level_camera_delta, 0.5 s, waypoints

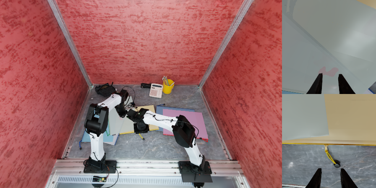R 9 843 334, -1 100 -2, 99 1 13, 28. L -141 851 477, -1 100 -2, 54 -1 -84, 25. Camera 904, 1 77 64, 100 -1 0

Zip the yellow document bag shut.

R486513503501500498501 L500499500501501500501
